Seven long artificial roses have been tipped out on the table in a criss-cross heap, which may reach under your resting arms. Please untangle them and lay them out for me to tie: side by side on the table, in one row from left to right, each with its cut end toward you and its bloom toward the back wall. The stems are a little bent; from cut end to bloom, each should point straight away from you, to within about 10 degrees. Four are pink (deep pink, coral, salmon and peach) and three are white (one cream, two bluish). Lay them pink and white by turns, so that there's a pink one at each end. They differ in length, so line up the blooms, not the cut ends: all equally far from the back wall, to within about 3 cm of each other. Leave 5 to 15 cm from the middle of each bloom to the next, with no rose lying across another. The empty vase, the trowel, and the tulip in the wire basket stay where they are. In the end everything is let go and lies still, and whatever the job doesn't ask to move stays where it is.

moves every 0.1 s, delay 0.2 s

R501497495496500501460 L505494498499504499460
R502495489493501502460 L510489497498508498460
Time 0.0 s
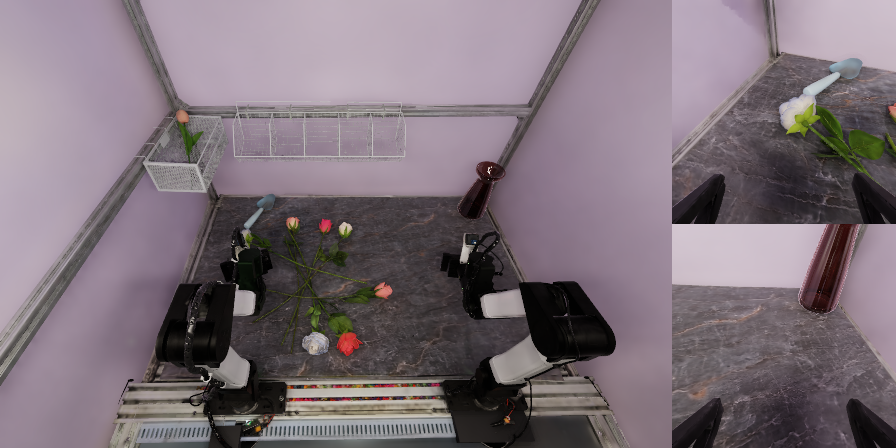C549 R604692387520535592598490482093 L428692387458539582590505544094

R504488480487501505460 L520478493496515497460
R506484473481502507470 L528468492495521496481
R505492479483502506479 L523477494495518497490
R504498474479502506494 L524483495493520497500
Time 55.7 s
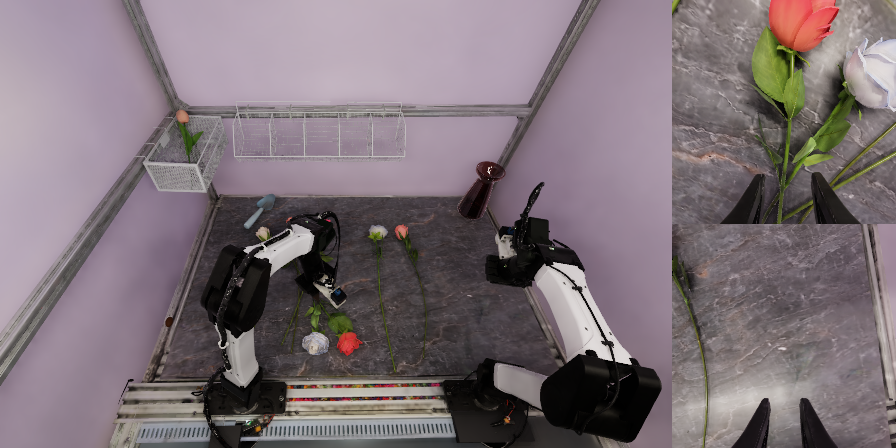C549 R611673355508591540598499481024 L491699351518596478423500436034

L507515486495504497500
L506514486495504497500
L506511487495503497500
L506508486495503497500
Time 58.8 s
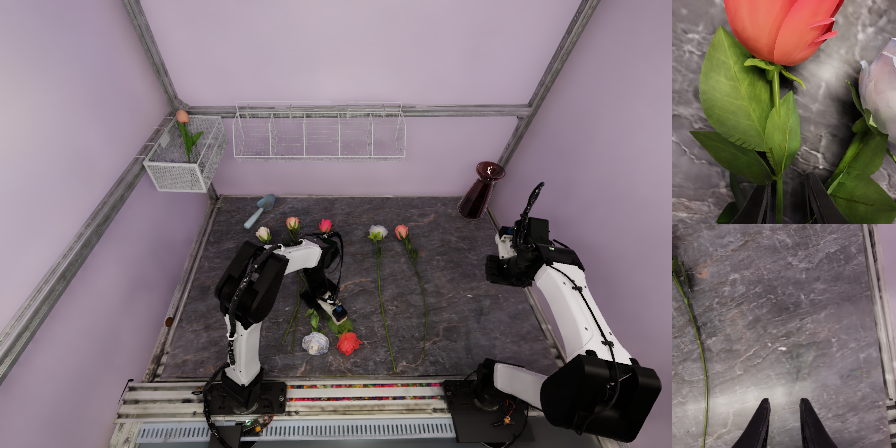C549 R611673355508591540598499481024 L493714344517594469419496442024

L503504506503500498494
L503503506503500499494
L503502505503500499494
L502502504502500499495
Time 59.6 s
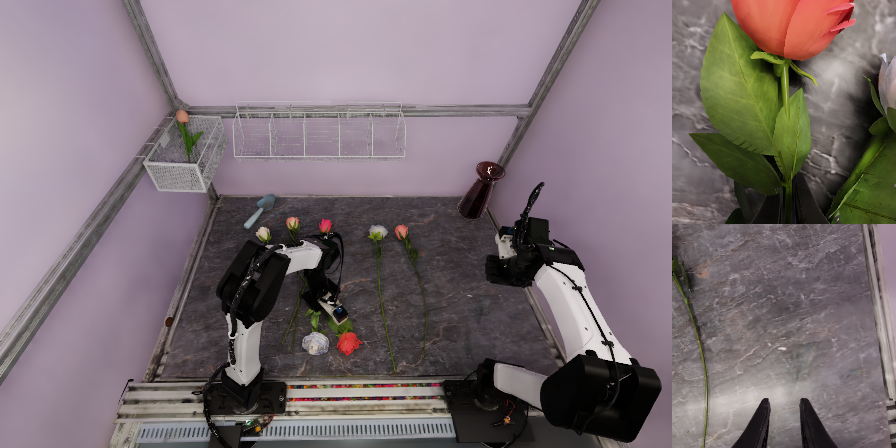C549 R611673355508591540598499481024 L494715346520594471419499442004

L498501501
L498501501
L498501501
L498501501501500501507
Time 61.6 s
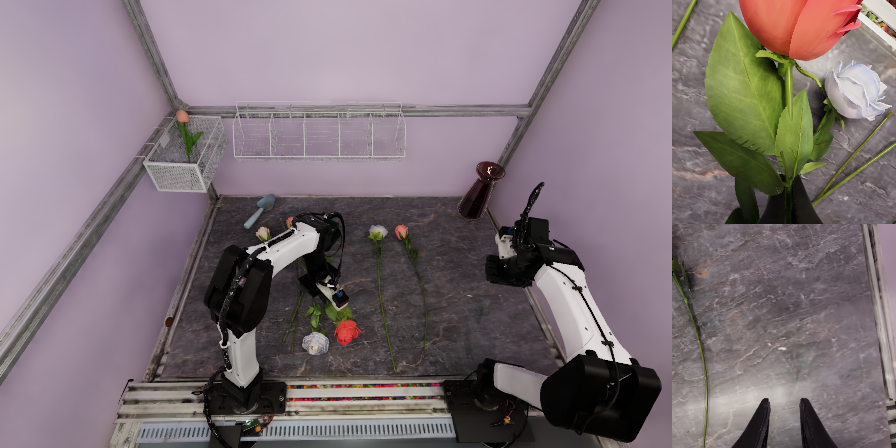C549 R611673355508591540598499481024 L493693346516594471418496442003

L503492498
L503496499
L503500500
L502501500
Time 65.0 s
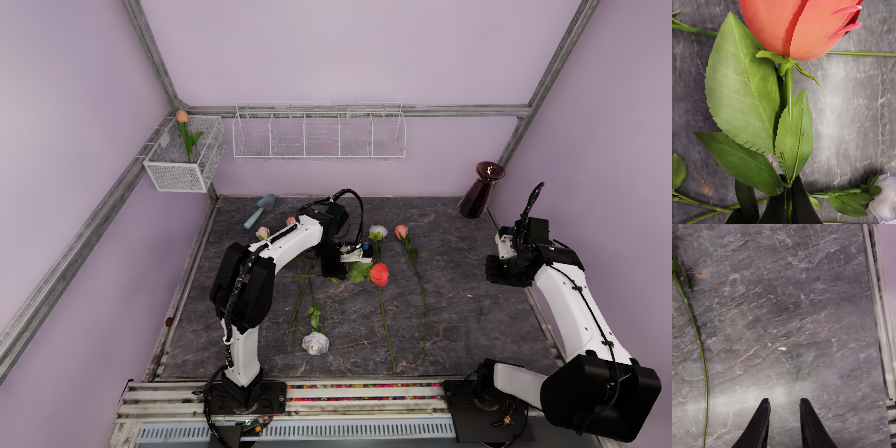C549 R611673355508591540598499481024 L508690364533594494515489402003

L511502529501468502500
L511502530501468501500
L510502530502468501500
L509502530502468501500
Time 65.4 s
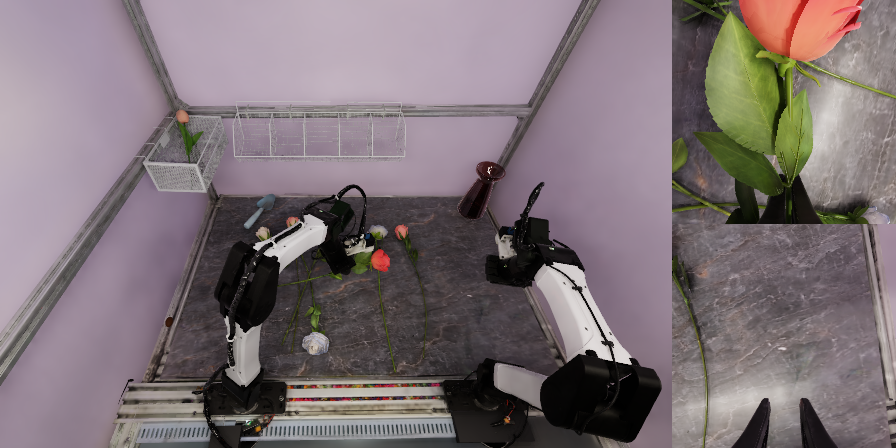C549 R611673355508591540598499481024 L511690369532595501542487410003

L510502530502469501500
L511501531503469501500
L510502531503468501500
L510502530503468501500
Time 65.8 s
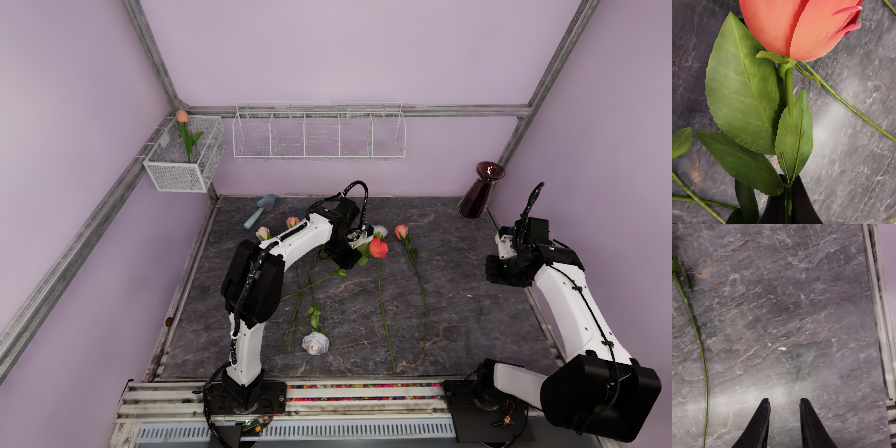C549 R611673355508591540598499481024 L515690374530595508565486425003

L509501530503468500500
L509501531503467500500
L509501531503467500500
L509501531503467500500
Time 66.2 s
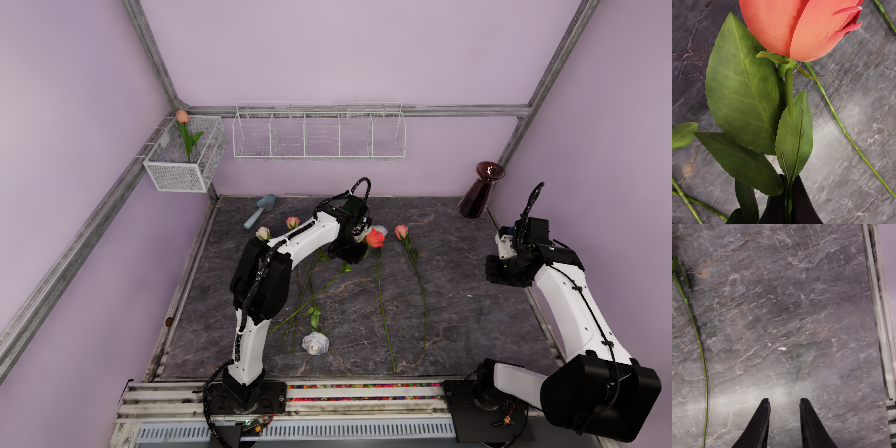C549 R611673355508591540598499481024 L518690379526595515583485446003

L508502529503468501500
L506502527503468501500
L504503526502467502500
L503507525502467502500
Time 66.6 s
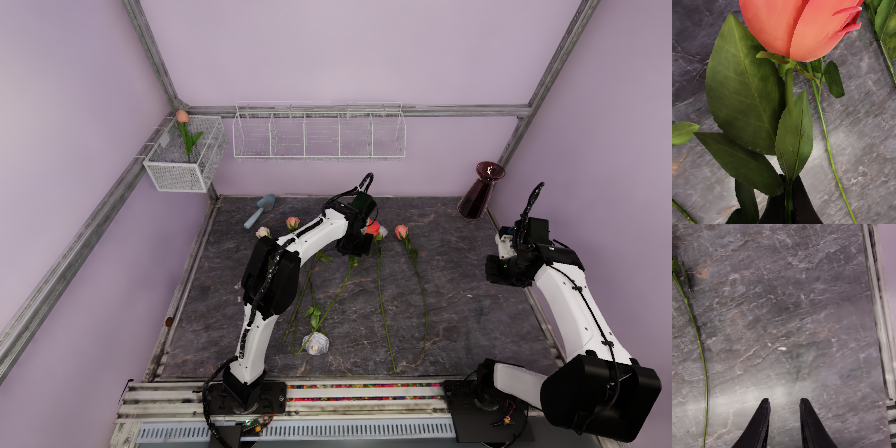C549 R611673355508591540598499481024 L523690386523595522594484472003

L503510525502467502500
L500526520502473502500
L498538516502478503500
L496545514503483503500
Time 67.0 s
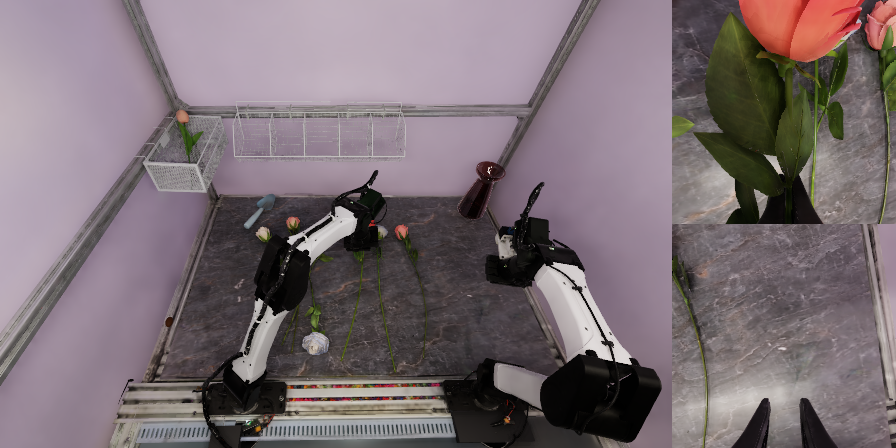C549 R611673355508591540598499481024 L526691392517595526598483498003

L497538514504488503500
L498535513505492503500
L499529514506495502500
L499527512506496502500
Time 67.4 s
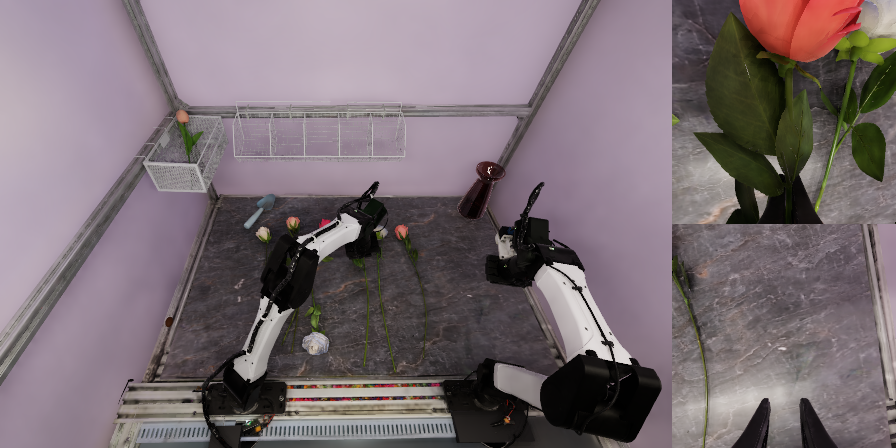C549 R611673355508591540598499481024 L526702392513596525598484510003

L498526511506497502500
L497525511505497503500
L497522510505497503500
L497519511505497503500
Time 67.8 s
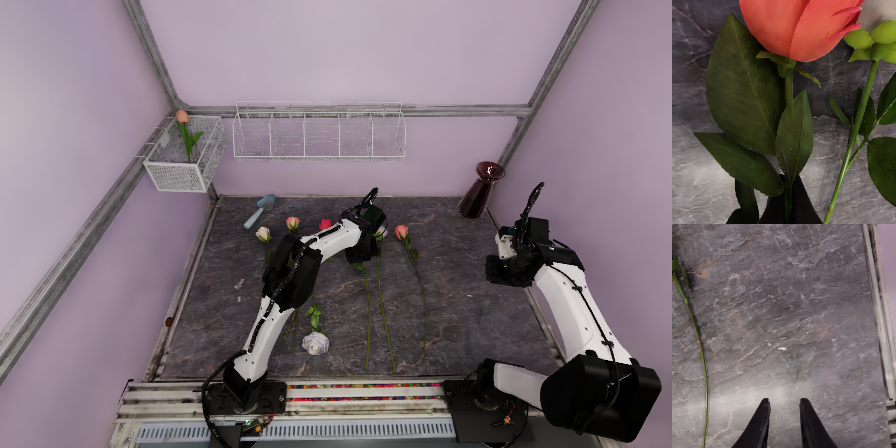C549 R611673355508591540598499481024 L526708393513596526598483511003

L496519509505497503500
L496519509504497503500
L496520508504497504500
L496517509504497504500
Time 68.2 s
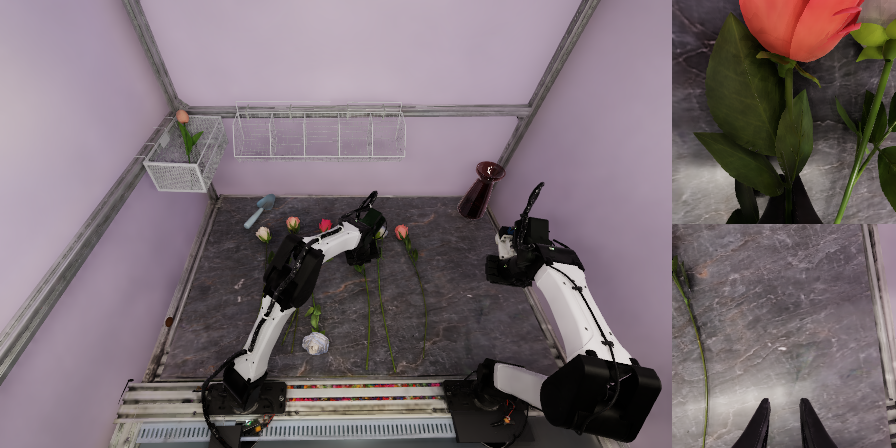C549 R611673355508591540598499481024 L526711393514595527598483511003

L495515508504497504500
L495512507504497504500
L494512507504497504500
L494511506504498504500
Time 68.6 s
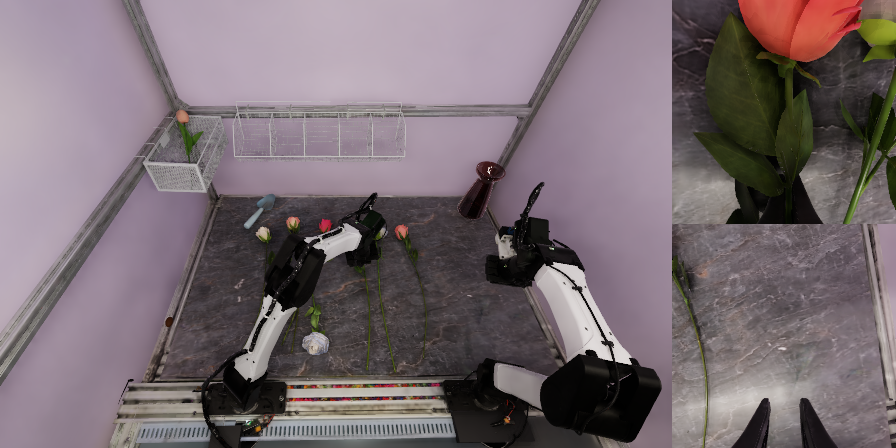C549 R611673355508591540598499481024 L527712394514595528598482511003

L494511506504498504500
L495510505503498504500
L496508503501498503500
L497506501
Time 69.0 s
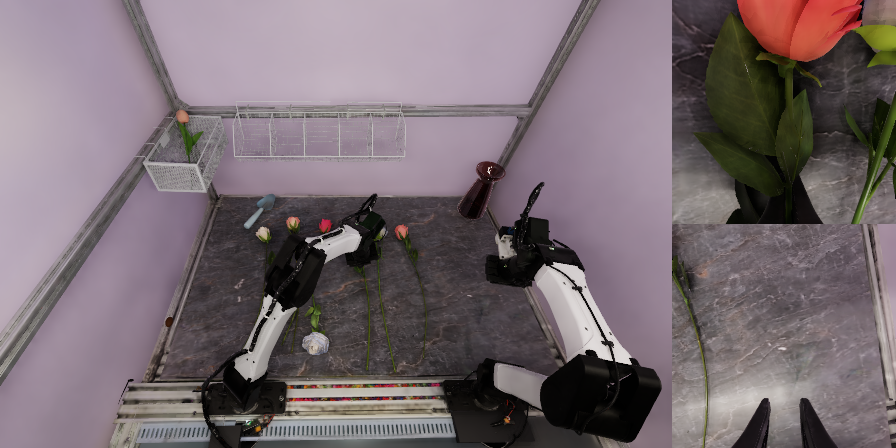C549 R611673355508591540598499481024 L526714395511594531598484512003

L497503499
L498502499
L498502499
L498502499
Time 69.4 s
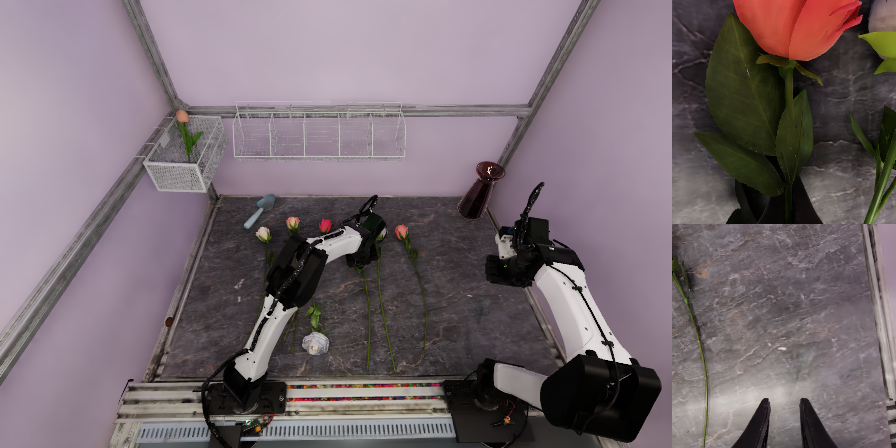C549 R611673355508591540598499481024 L526714396510594532598485513003

L498502499
L499502498
L499502498
L499502498
L499502498
L499502498
L499501498
L500501499
hold
L500501499500501500521
L500501499500501500521
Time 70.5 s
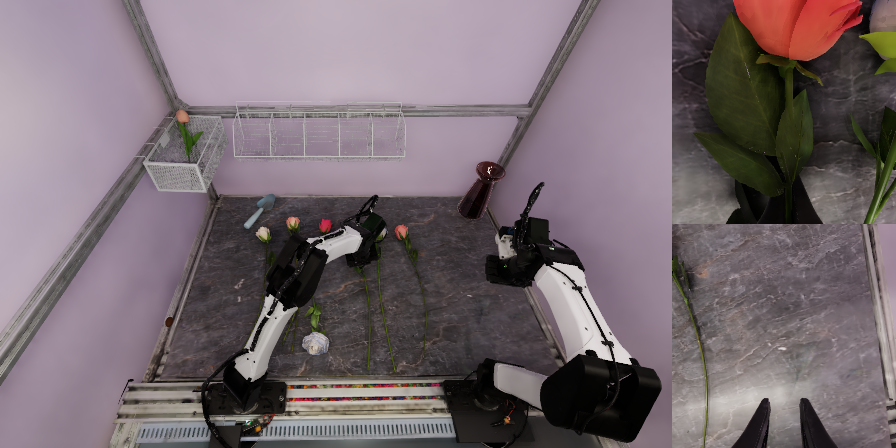C549 R611673355508591540598499481024 L526714396510594532598485513003

L499502499500500500514
L496503498
L496503497
L496503497
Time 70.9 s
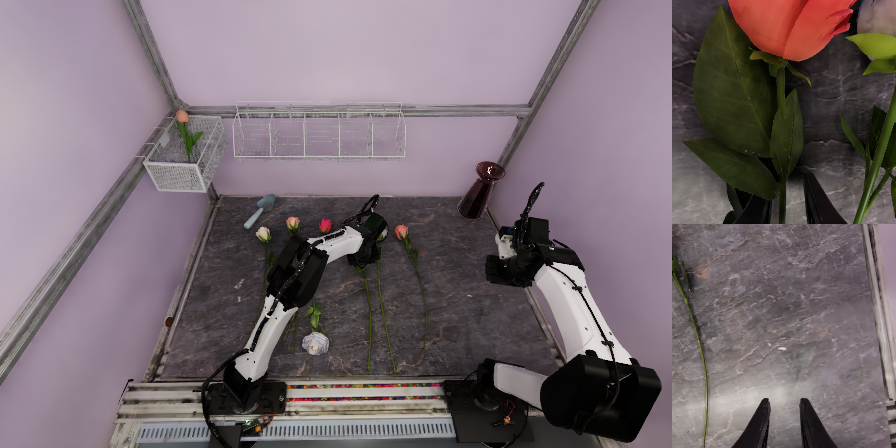C549 R611673355508591540598499481024 L527714396512594533598483512024

L496503497
L496503497
L496503498
L496503497
L496503497
L496503497
L496503498
L496503497
L496503497
L496503498
L496503497
L496503497
L496503498
L495492496
L495482494
L493461490499500501511
L491440487499501502511
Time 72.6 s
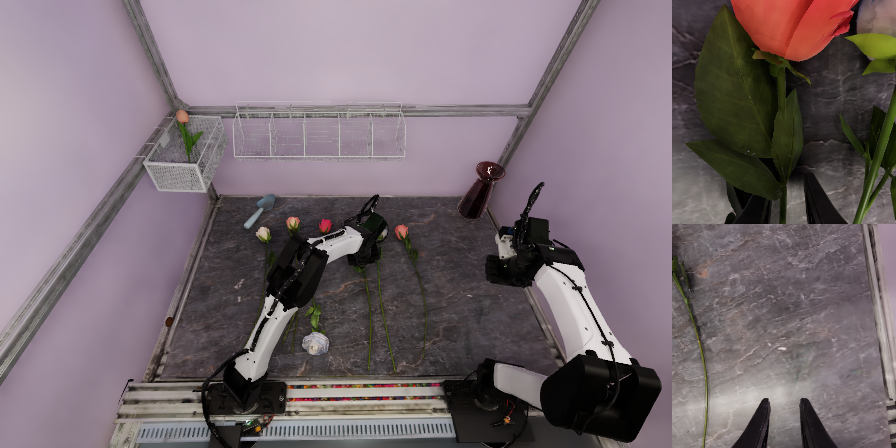C549 R611673355508591540598499481024 L527714396512594533598483512024

L481426490499504502507
L490427502504504497500
L484419509507507495500
L476432513506510495500
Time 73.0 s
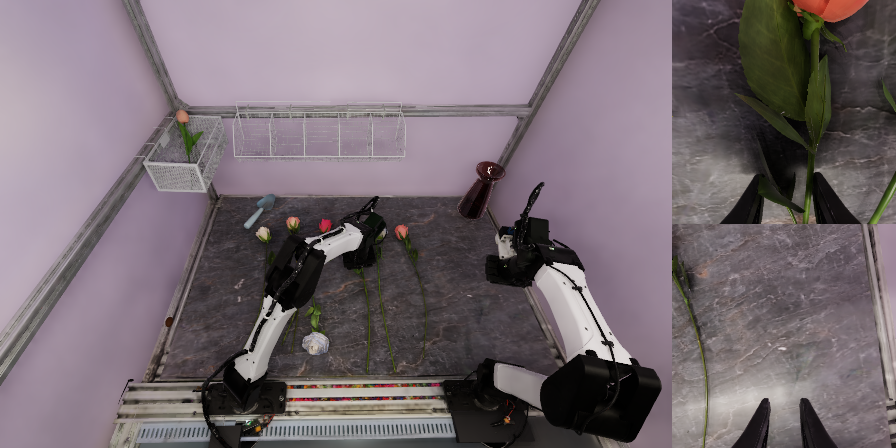C549 R611673355508591540598499481024 L519707389503598521599495511035

L468445514504514496500
L466455515503515497500
L466462514503517498500
L467466512503518498500
